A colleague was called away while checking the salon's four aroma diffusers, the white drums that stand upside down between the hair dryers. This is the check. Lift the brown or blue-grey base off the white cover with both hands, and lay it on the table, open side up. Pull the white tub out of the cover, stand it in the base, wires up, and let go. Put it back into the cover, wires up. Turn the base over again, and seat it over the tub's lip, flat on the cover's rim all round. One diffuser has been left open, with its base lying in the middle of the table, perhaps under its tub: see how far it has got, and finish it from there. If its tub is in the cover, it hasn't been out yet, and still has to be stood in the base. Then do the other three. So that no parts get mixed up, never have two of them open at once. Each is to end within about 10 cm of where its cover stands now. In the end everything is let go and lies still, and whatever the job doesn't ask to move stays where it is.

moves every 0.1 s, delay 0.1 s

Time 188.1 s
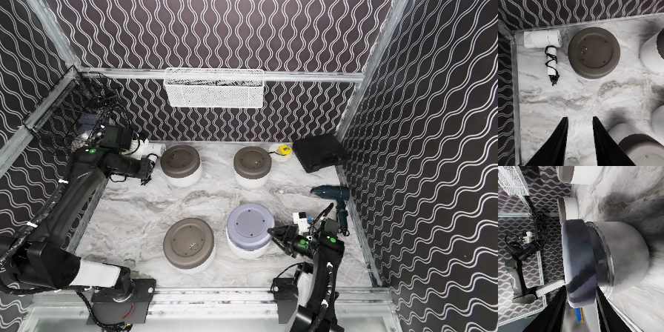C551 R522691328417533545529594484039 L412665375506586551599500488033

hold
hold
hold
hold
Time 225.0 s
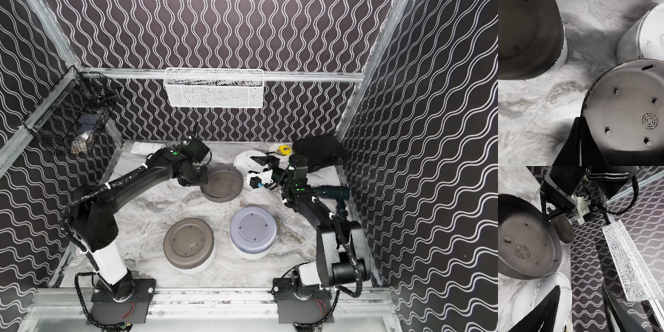C551 R505665386420518557513413547057 L455689379506593537600493500002

R511549535432543516500 L491520505514495502499
R513553533433547515500 L496521512515494497499
R514552530439550512500 L501518515515495493499
R516550526444551509500 L505514517515495491499
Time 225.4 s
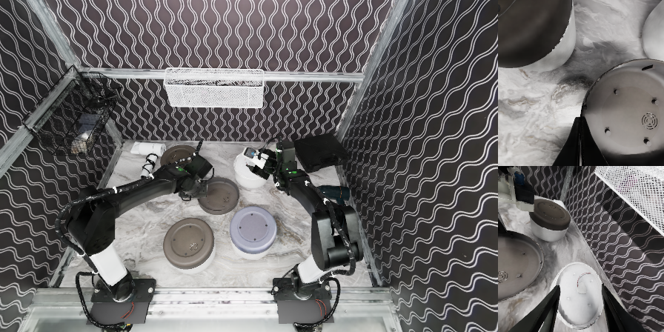C551 R505673399439545565549457576057 L451702375498591541600502500002

R516547521452549506500 L507506517514496491499
R517544517459547504500 L507501516513496491499
R516539511467541501500 L506495515511496493499
R515534507473536499500 L503492512509496494499
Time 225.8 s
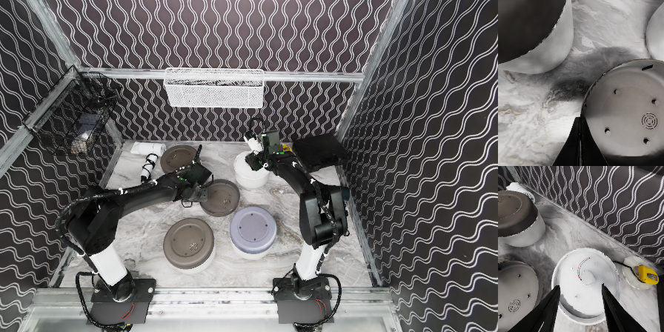C551 R507683409463569562582492557057 L452708377502589547600498500002

R512526501481526498500 L502491510507496495499
R510520497487518498500 L500492507506496496499
R508515495491510497500 L499493505505496497499
R504511496494505497500 L498494505505496497499
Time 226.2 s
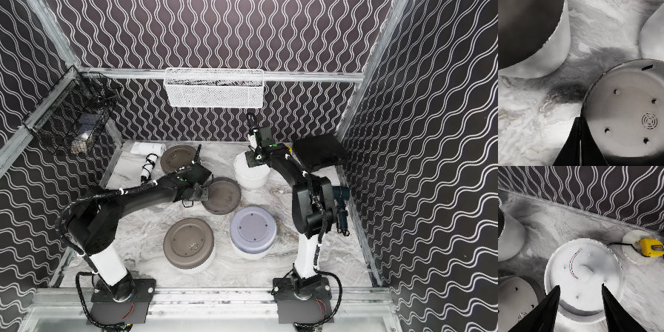C551 R510688411478579557594501535057 L453708378503587549600496500002

R502509498496502498500 L498493504504496498499
R500508498497501498500 L499492504504497498499
R500508498497500498500 L500491504503498498499
R500507499498500498500 L500493502
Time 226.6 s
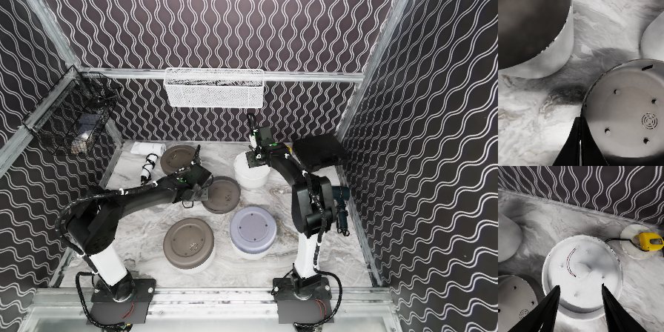C551 R511689410480581555595502532057 L453707379503586552600495503002

R499504499 L500497501
hold
L499502499
L500502499
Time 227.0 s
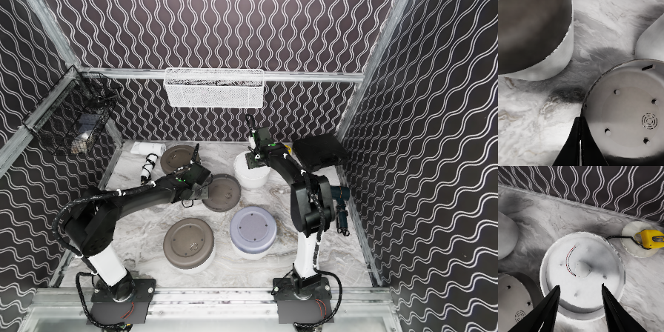C551 R511691410481582554595501532057 L453706380504585553600493504002

L500502499
hold
L499502499
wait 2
L500502499
hold
R500501503501497500500 L499505499
R500503505501494501500 L499508498498501501499
R500507509503487501500 L498514497497500503499
R499510512505482502500 L498520497496500503499
R500513515506479502500 L497526497494500504499
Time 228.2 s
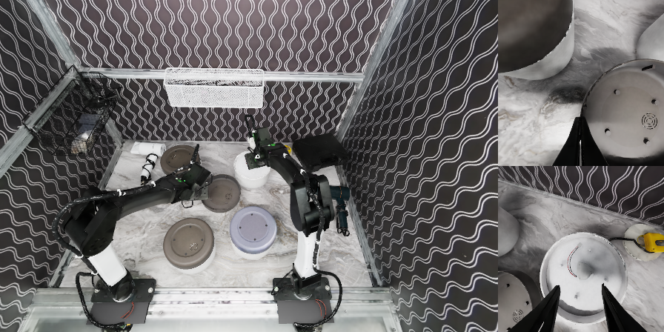C551 R510692411478582554593500538057 L453706379503585553600494504002

R500516514507478503500 L496531496493500505499
R498520508504481502500 L497528496494500505499
R497522503502485502500 L498522496495500504499
R497521500500490501500 L498516498497500503499
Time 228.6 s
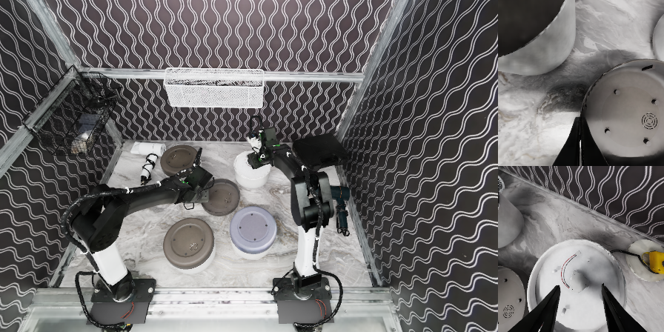C551 R511695415468579553585498553057 L452712378500587549600498504002

R498521498498493501500 L498512499498500502499
R500521498497496501500 L498510499498500502533
R501521497496497501500 L498510499498500501533
R502517497497498501500 L498504498498500502522
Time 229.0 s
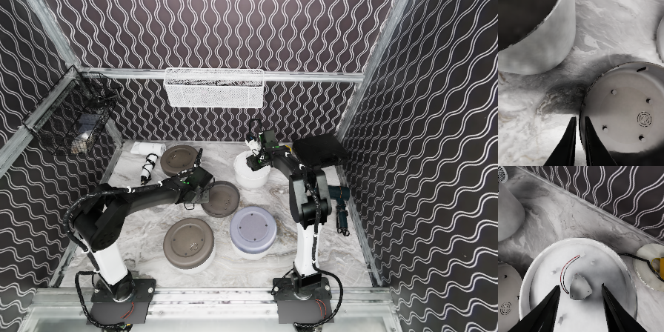C551 R509700416466579551582498558057 L452713378500587548600498504022

R503513497498499502500 L498499497497500502500
R503509497 L497487496497500502500
R503508497 L497476497497500502500
R503508496 L499469498
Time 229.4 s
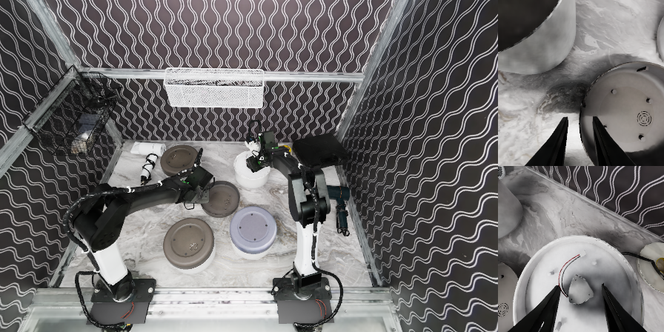C551 R509702416466580550581499558057 L452712378499588547600499504034

R503508496 L499470498
R503507497 L497474496
R501503498 L496480495
L496483495
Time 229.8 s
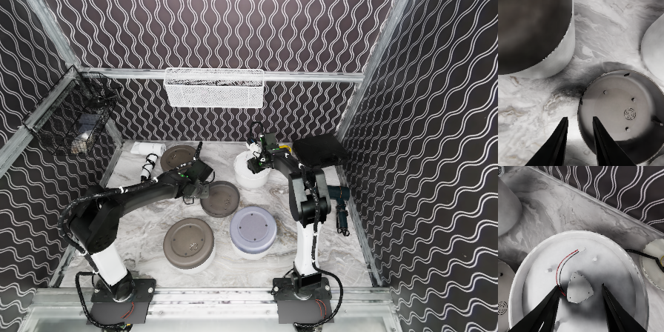C551 R510704415465580549582501558057 L453705379500588548600498504034

L497483496
L497483496
L498482497
L498482497
